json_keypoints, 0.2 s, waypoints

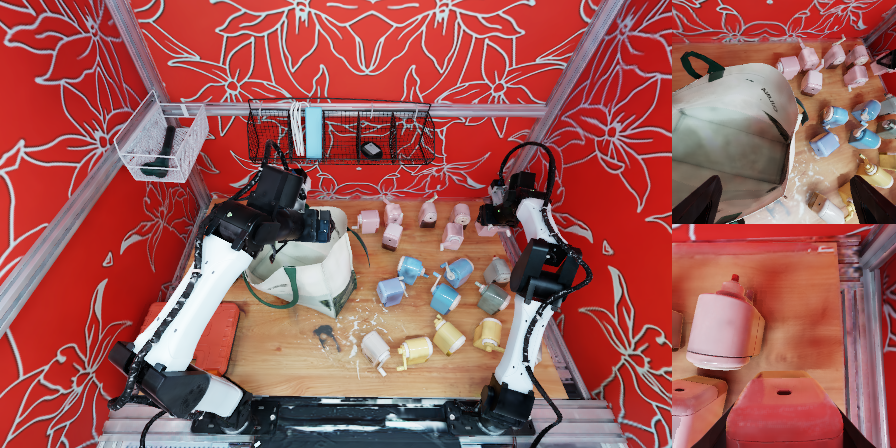R 563 -448 102, 50 0 -86, -1 -100 -1, 55. L 322 121 347, 60 -37 -71, -26 -93 27, 91. Camera -135 67 880, 65 0 -76, 0 -100 0
{"right": {"points": [502.0, -448.9, 206.0, 563.0, -410.8, 102.9, 562.1, -486.0, 102.0]}, "left": {"points": [250.5, 165.0, 432.4, 307.7, 69.0, 361.7, 336.5, 172.0, 332.2]}}

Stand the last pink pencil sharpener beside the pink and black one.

{"right": {"points": [502.2, -448.8, 186.0, 560.0, -430.8, 80.9, 560.0, -466.0, 80.7]}, "left": {"points": [252.6, 190.2, 415.2, 292.7, 108.2, 319.4, 325.4, 214.2, 307.3]}}
